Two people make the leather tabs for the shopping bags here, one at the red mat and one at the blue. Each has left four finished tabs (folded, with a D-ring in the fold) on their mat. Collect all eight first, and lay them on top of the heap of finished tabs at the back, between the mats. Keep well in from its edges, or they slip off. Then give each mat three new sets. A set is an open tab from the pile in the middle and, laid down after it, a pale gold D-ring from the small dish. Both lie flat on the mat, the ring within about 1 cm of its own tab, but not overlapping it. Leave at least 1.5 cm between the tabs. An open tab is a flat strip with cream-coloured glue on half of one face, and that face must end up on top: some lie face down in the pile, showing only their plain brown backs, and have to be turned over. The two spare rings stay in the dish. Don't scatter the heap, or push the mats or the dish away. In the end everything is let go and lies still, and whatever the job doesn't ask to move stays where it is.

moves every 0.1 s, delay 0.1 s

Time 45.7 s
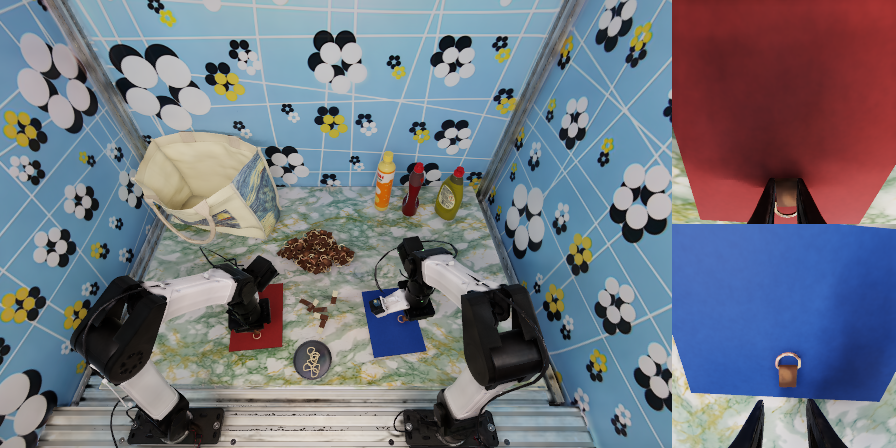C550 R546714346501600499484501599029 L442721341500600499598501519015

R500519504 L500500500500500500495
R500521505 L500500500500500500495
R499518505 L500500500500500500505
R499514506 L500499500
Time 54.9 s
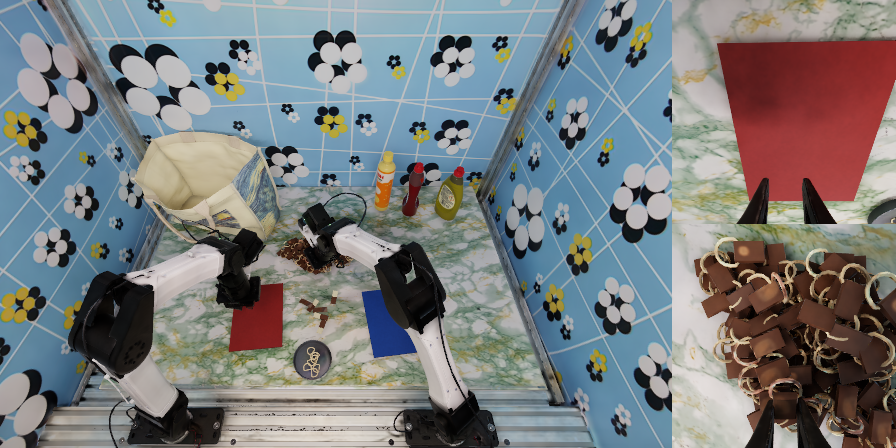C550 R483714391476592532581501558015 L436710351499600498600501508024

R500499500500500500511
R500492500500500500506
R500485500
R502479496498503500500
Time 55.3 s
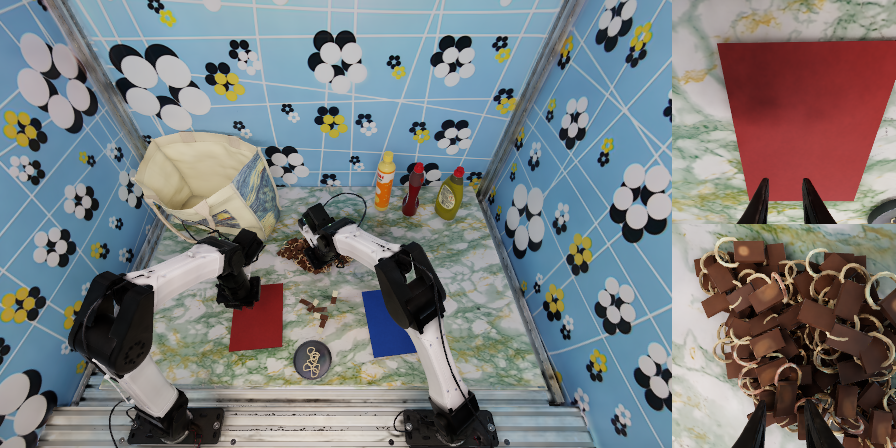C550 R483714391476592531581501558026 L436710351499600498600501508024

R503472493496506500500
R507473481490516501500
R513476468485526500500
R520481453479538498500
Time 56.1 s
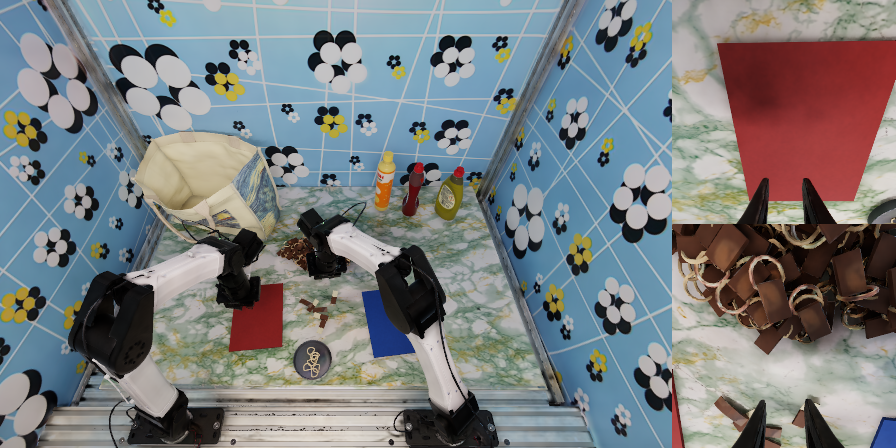C550 R488712373491599509599508512026 L436710351499600498600501508024

R521512466488531493500
R513507481495520496500
R507503491499511498500
R502497498501506500500
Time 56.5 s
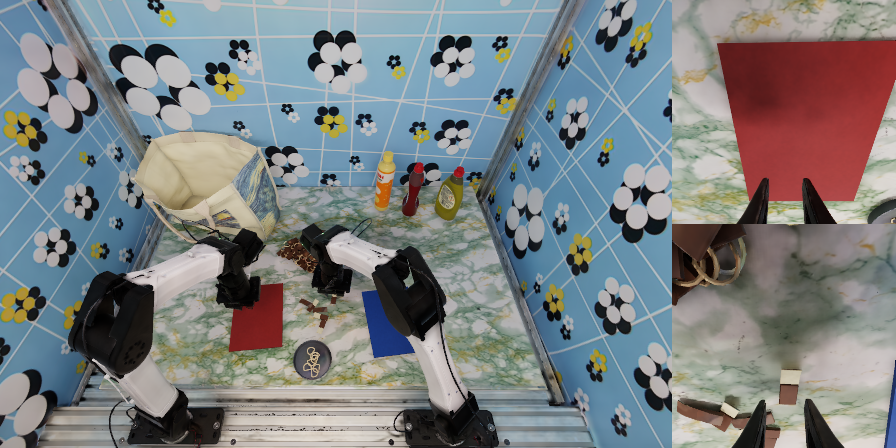C550 R494719362500600498598500482026 L436710351499600498600501508024

R500492501502503501500
R501491501
R502491499
R503490499
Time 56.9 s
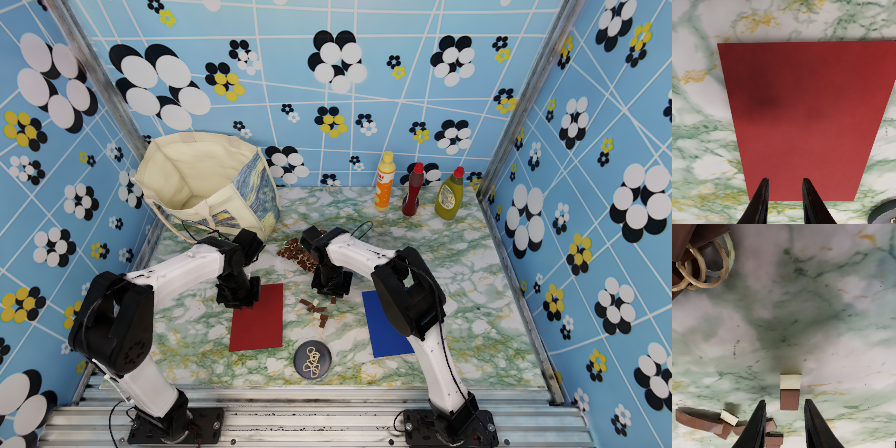C550 R494720363499600498598500479026 L436710351499600498600501508024

R503490499
R502490499
R502490499
R502491499
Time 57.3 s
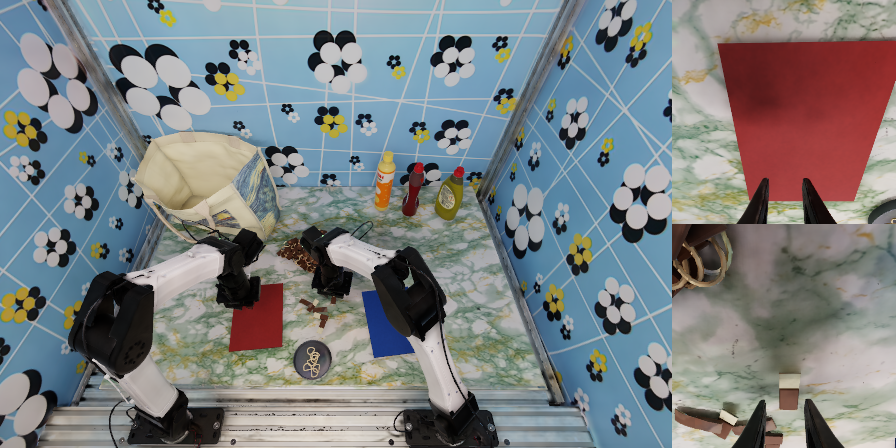C550 R494719362499600498598500479026 L436710351499600498600501508024

R502494500
R501498500
hold
hold
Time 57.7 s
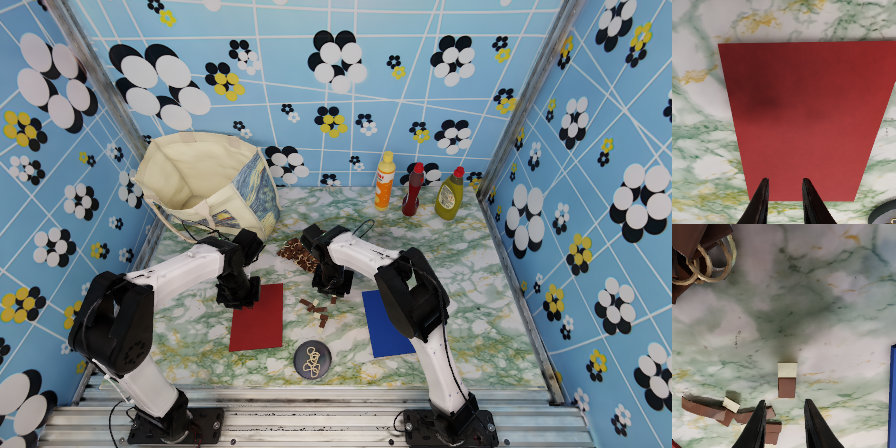C550 R494717362499600499598501479026 L436710351499600498600501508024

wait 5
R500503501
R501504502
R502508502
R502512502
R502516502
R503519501
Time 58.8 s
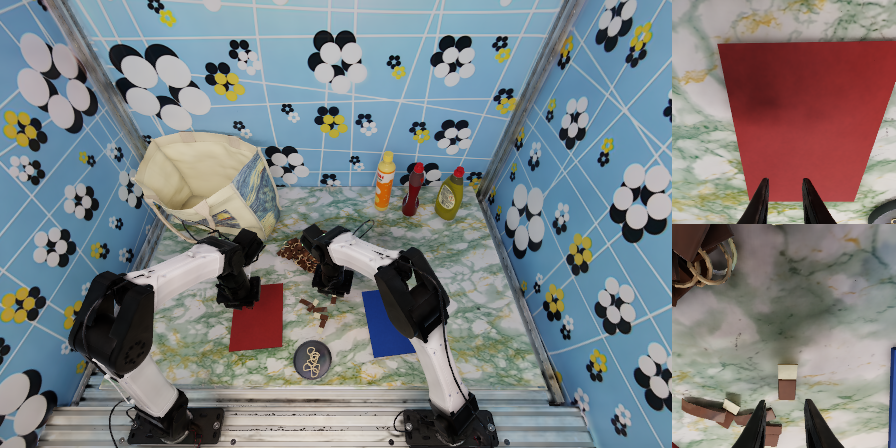C550 R494717362499600500598501479026 L436710351499600498600501508024

R503518501
R503518500
R503516500
R503515499
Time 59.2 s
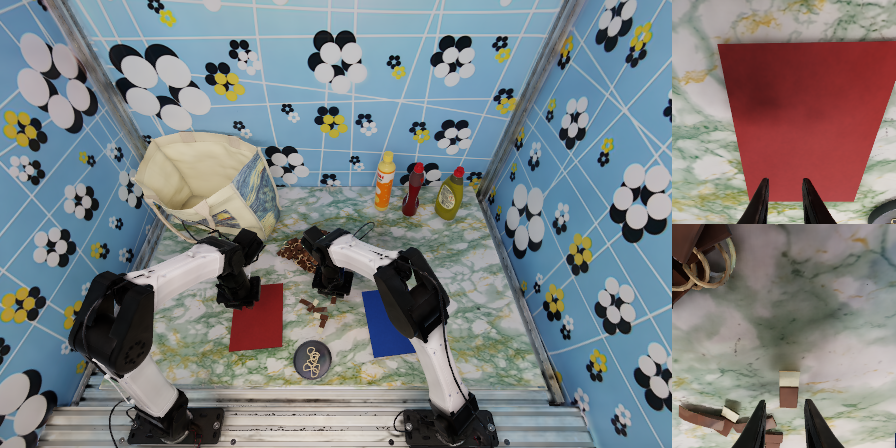C550 R494719363498600501598502479026 L436710351499600498600501508024

R503514499498500498500
R504514499497500498500
R504514499497500498500
R504514499497500498500
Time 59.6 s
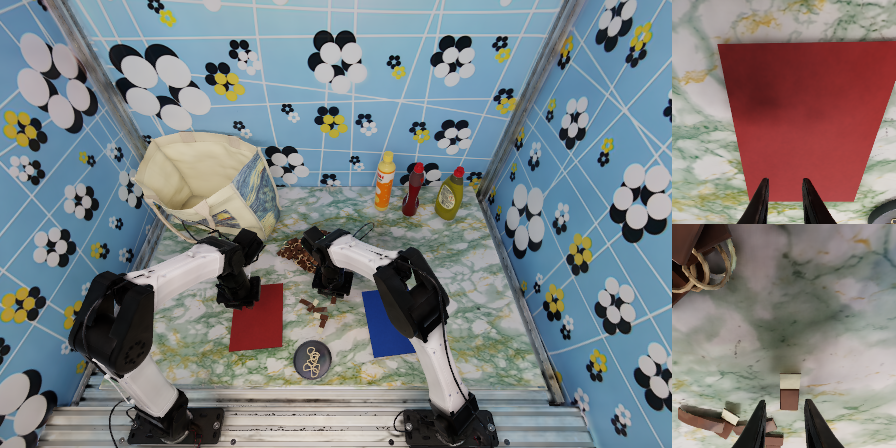C550 R494720363498600501598502479026 L436710351499600498600501508024

R502510499
R501505500
hold
hold
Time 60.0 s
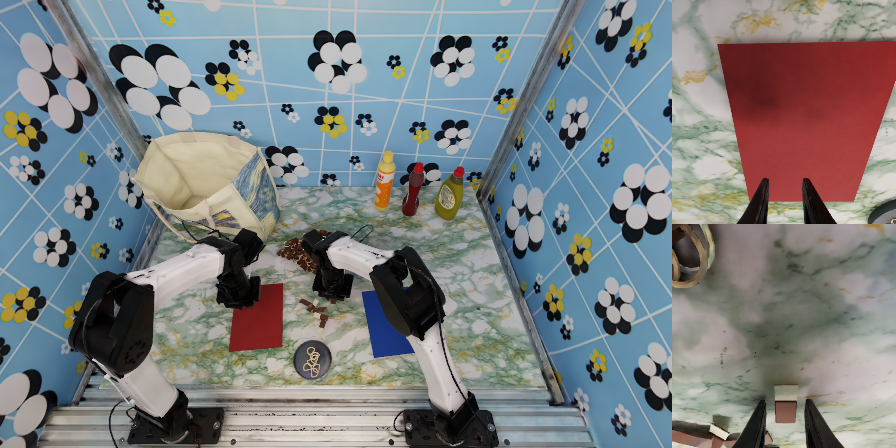C550 R494722362500600498598500479026 L436710351499600498600501508024

R500501501500499500484
R500501501500499500484
R500501500500499500491
hold
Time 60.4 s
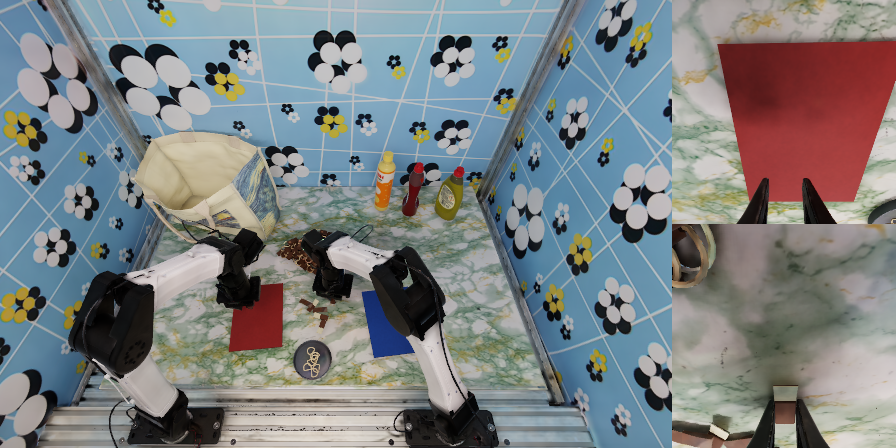C550 R494722362500600498598500479013 L436710351499600498600501508024

hold
hold
R500493500500500500506
R500485500
R500478500
